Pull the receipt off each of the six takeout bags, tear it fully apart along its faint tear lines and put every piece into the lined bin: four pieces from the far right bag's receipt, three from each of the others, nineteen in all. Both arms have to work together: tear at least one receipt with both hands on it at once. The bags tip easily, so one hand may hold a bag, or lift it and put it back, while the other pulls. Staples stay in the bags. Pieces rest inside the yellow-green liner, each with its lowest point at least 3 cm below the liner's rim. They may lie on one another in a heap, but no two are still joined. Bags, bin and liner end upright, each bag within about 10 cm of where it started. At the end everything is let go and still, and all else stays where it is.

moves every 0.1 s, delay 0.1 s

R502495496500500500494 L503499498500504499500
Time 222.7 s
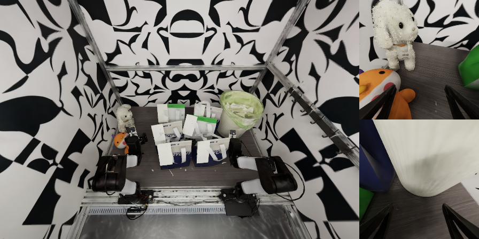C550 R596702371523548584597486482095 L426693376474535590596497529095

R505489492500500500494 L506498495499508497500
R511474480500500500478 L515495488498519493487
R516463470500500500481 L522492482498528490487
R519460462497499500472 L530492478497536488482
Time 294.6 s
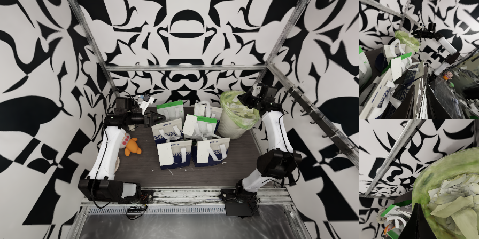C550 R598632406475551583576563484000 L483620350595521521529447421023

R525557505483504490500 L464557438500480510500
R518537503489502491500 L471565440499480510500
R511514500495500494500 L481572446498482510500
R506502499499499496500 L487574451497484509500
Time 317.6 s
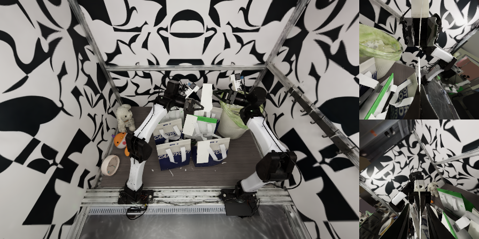C550 R545599378404491526516559579031 L536619369595512472485441421000

R481497517500504500500
R484503520499504500500
R490506519498504500500
R495505516499503500500
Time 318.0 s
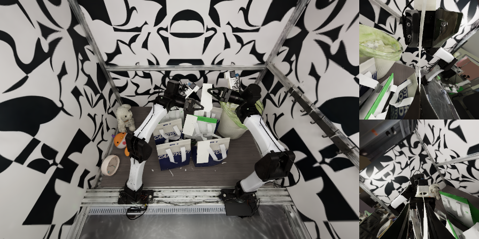C550 R538597379404490526515558580032 L536618369595512472485441421000

R499503514500503500468
R500501512500503500468
R500501511500502500487
R499500507 L501503502
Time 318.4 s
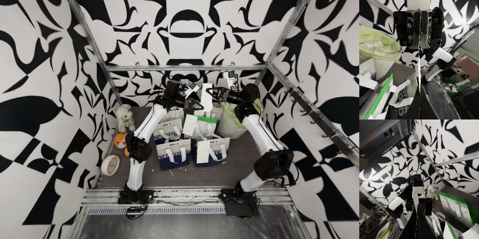C550 R537598381404490528517559579000 L536618369595512472484442420000

R499500506 L501503502
R500499505 L501503501
R502497505502503503500 L501503501
R505494505502506506500 L501502500
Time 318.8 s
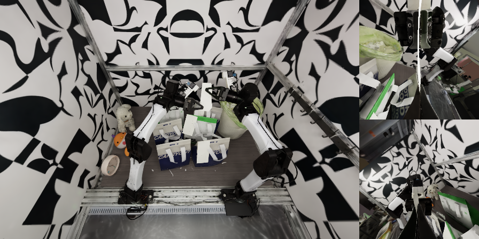C550 R537598383404491528517559579000 L536618370596512474485442420000

R510484511504510512500 L501502499
R515474517504515518500 L501503499
R520458526504514517500 L501502498
R524443535504514515500 L502503497
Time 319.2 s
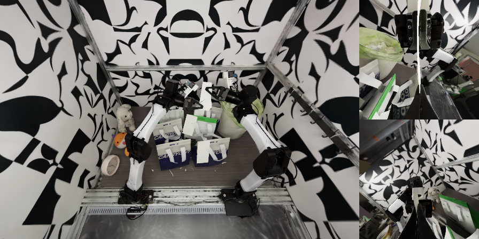C550 R537596385406483531515560578000 L535617371596512475486443419000

R531443539503515511500 L502504496498502500500
R531460535497513506500 L501502499
R539497539485518501500
R547525547476524498500 L499495500
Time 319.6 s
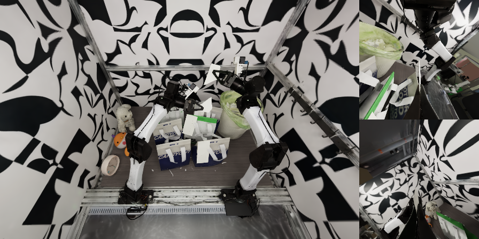C550 R546577395414472543522556580000 L536620370595512473486439422000

R558549548470530495500 L499494500
R564558543469533492500 L499495500
R568561527470533489500 L499496500
R569560511471533486500 L499497500
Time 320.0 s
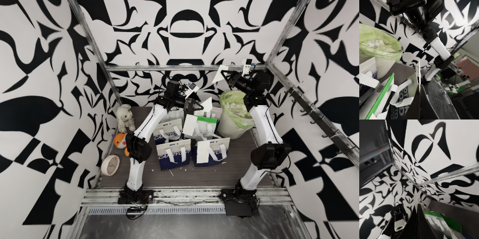C550 R562590409429490570543573554000 L536619370595512473485441421000

R571559491471531483500 L499498500
R571562479469529480500 L499498499
R567566471468525480500 L499499499
R562570468468521480500 L499499499
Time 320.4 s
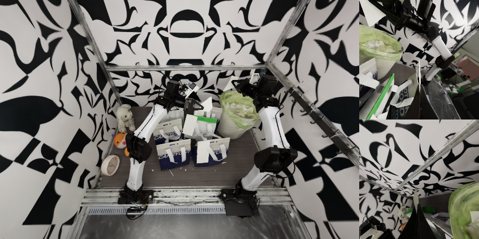C550 R586610410460527587568573508001 L536619370595512473484441421000

R549570477471515483500
R540568485474511485500
R531568495478507487500
R528573504478505489500
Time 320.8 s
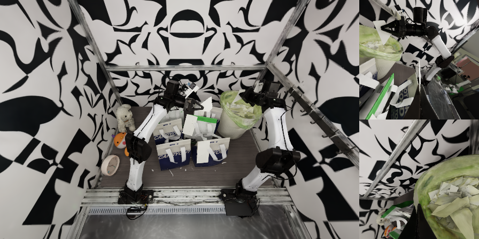C550 R599626406477552583577562482001 L536618370595512473484441421000

R524565506482504492500
R519553503485503494500
R511531498492501496500
R506515496496500498500
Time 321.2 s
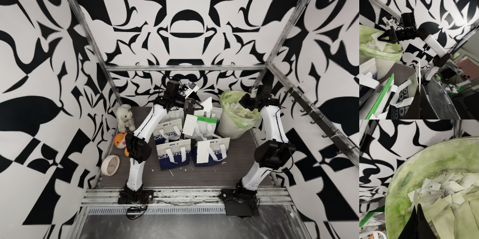C550 R605644409486567573581550469001 L536619370595512473484441421000

R503509496
R502507497
R502507497
R502507497
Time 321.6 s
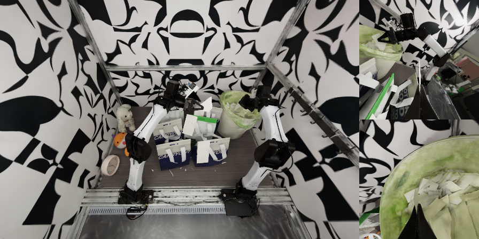C550 R606645409487568572581549468001 L536619370595512473484441421000

R501507497
R500504497
R499501498
R499498499
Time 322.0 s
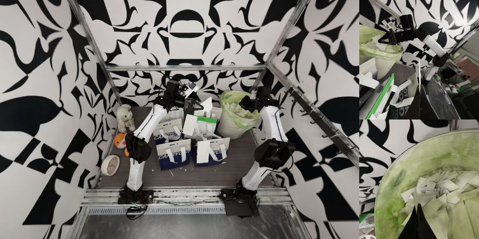C550 R607647408488570571581548467001 L536619370595512473484441421000

R499497499
R498497499
R498497499
R499497499
R499497500
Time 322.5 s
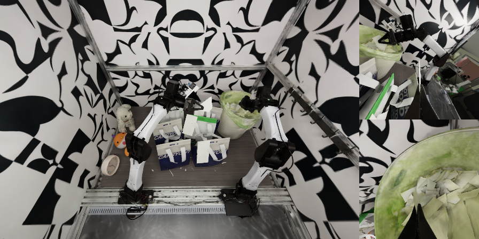C550 R607647408487569571581549467001 L536619370595512473484441421000

R499498500
R500498500
R500498500
R499498500
R500498500
R500498500
R500498500
R500498500
R500498500
R500498500
R500498500501500500532
R500498500501500500532
R500498500501500500521
hold
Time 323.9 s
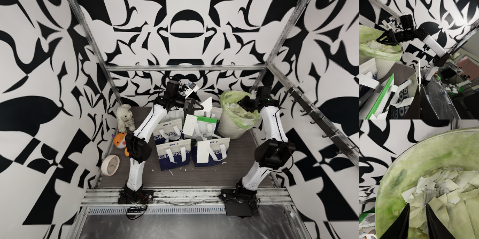C550 R606647408487569571581549468031 L536619370595512473484441421000

hold
hold
R499499500
R498497499501500501500
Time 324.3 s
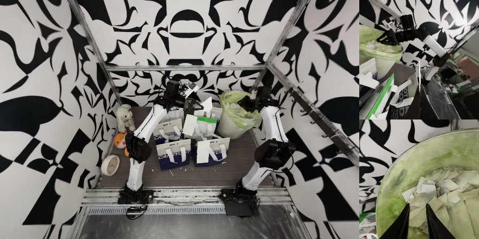C550 R606647408487569571581549468031 L536619370595512473484441421000

R488482494508498504500
R478468489514496507500
R464452486522492512500
R454438489529488516500
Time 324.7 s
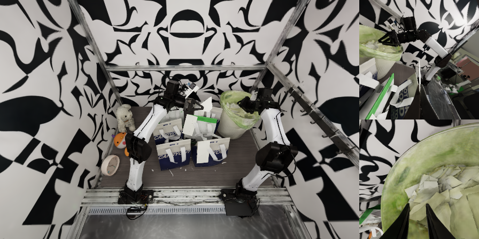C550 R603642403482562576579555474031 L536619370595512473484441421000

R444441496531482518500
R437448503530476519500
R436457501528472519500
R437461494527470518500
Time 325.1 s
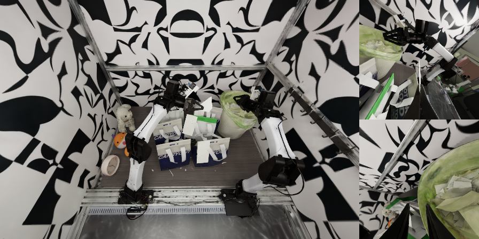C550 R588628400462537585571570502031 L536619370595512473484441421000

R437461479526467516500
R437456467527465514500
R439457453528463510500
R441464444527462508500
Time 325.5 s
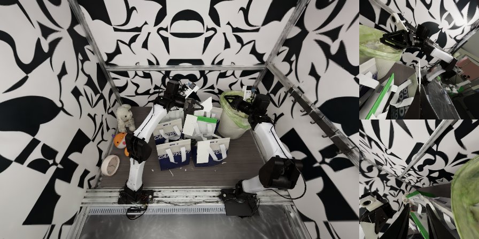C550 R568620393430508571550576542031 L536619370595512473484441421000

R447475436525462504500
R452483432523463502500
R465489443519470500500
R475492454515477499500
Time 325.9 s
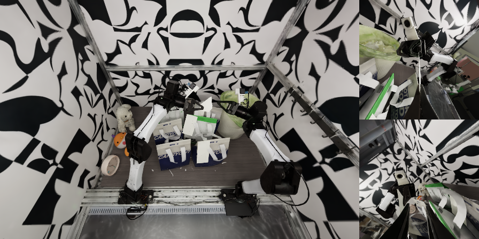C550 R555617377411493545529567568031 L536619370595512473484441421000

R486493473510486499500
R492496486505492499500
R496498495501496500500
R497501499
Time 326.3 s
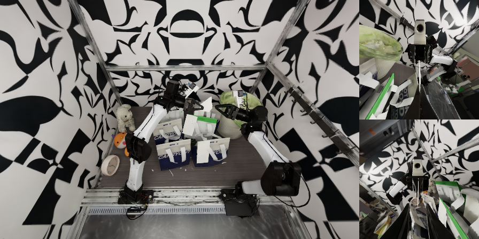C550 R551615367405490529519557580031 L536619370595512473484441421000

R497501501
R498502502
R498503503
R499503503
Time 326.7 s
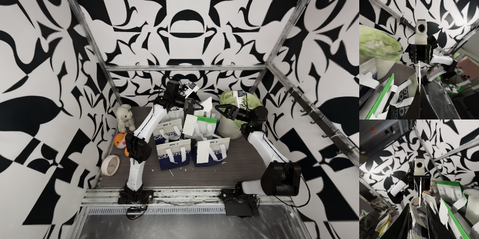C550 R550614367404490528518557580031 L536619370595512473484441421000

R499503503
R500503504
R500502504
R500502504
R500502504
R501502504
R501502503
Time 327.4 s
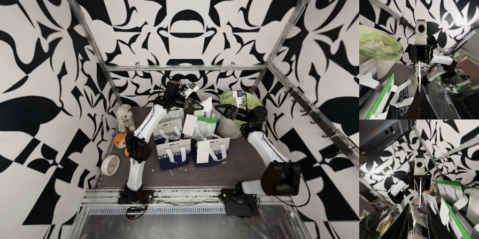C550 R550615367404490528517558579031 L536619370595512473484441421000

R501500502
hold
hold
hold
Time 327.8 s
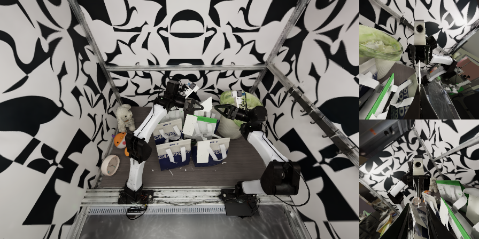C550 R550615368405490528518559579031 L536619370595512473484441421000

R497499502
R493498504
R483496507
R476493510
R474491510503501499500
R477493510503502499500
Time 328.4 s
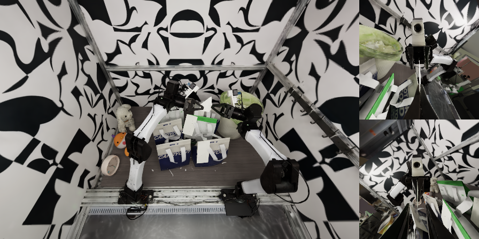C550 R543615370404491527516560578031 L536619370595512473484441421000

R486495507503502499500
R492496506502502500500
R498496503502502500469
R499494501503501500469
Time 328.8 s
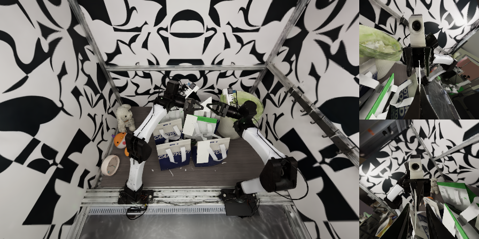C550 R540615372405491528517561577023 L536619370595512473485441421000

R499494499504500500487
R501495501 L500497498
R501495501 L500497498
R501495501 L500498498
R501495501 L500497498501501500522
R501495501 L500498498501501500522
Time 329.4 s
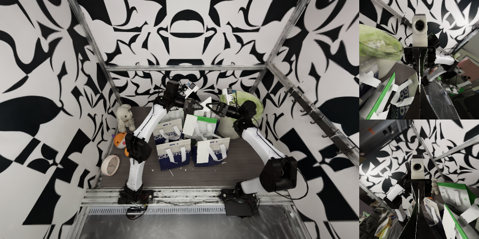C550 R539614372405491528517559579000 L536619370596512474486441421007

R500497501 L500498498500501500516
L501503501
R500502499 L502505502
R500502498 L502505502
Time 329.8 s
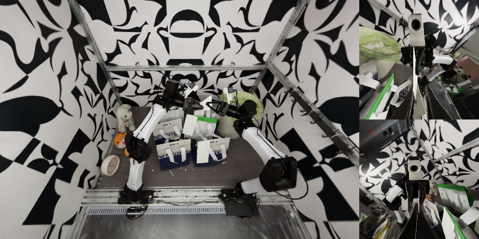C550 R539613372405490529518559579000 L535617369596512473484442420022

R505500497 L502505503
R509499495 L502504503
R522497504497504499500 L502504503
R533495512494509500500 L502504503
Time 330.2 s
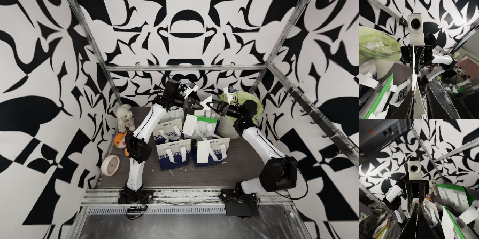C550 R541613373405490529519559579000 L536617369595512473485442420022

R542495532489519500500 L501504502
R548495548485528500500
R552502556481534498500 L496493491501499500500
R552514558478535496500 L494490484502498500500
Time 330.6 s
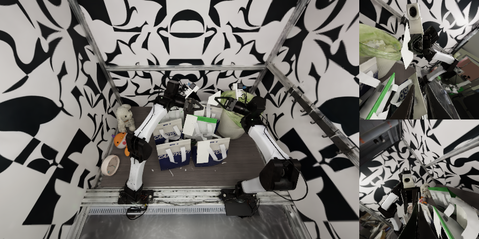C550 R555608384414493551535565568000 L536619370595512473485440421023

R558530553474536494500 L485484464504495502500
R562539548472537492500 L477474446508491502500
R565544534471535489500 L468472433512488502500
R566544523472534487500 L464475430515486502500
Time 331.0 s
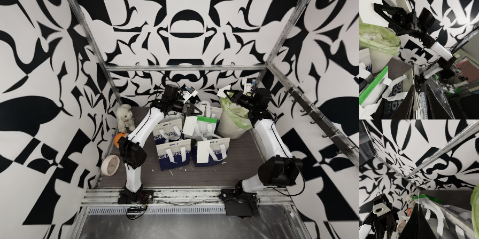C550 R572613400438512578558574535000 L531617355596516476491438422023

R566547511471531485500 L463492436514485502500
R565550503471528484500 L464510445512484503500
R558560503471523484500 L465530453510483505500
R551569504471518484500 L465538457509483505500
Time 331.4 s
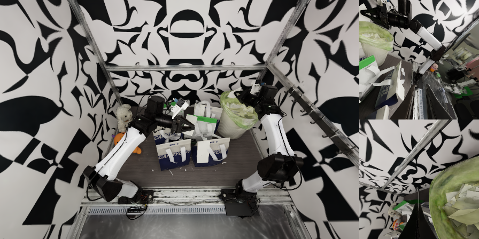C550 R590621404464536586572569502000 L519615333597519486498446416023

R540575506472512486500 L466543463510484504500
R534575507474508488500 L466546467510484503500
R525558504481505491500 L475537481509487502500
R518539501487503493500 L483528491508489502500
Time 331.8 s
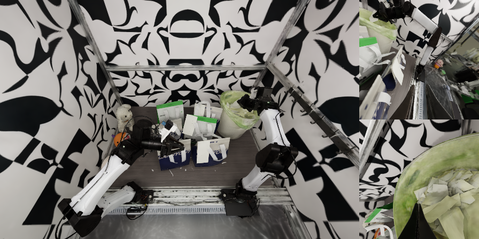C550 R603646408483564575579554471000 L506630314597524499511452413023

R510517499494501495500 L493514503506491501500
R505504498498500497500 L498511508504493501500
R502499499 L499507510503495501500
R501498499 L499504509503495500500
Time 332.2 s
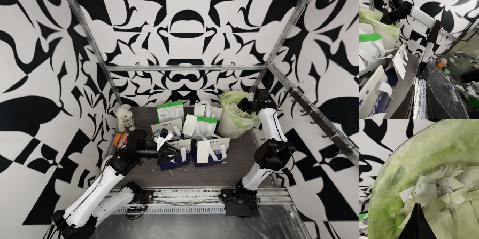C550 R605651408486569571581549468000 L505633313597524504515455412023

R501498499 L499503508503496500500
L499503507503496500500
L499503506502497500500
L499502504
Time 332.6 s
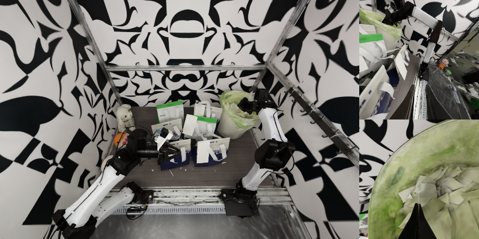C550 R605650408487569571581549468000 L505634314597525506516456412023

L500501502
hold
hold
hold
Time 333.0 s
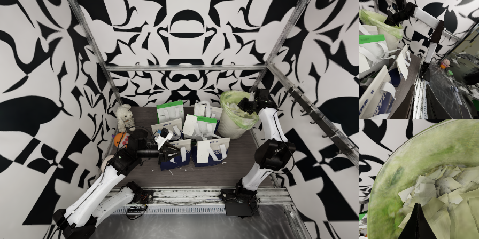C550 R606650408487569571581549467000 L505634315597525507518456412023

hold
R500500500500500500532
R500500500500500500532
R499500500500500500521
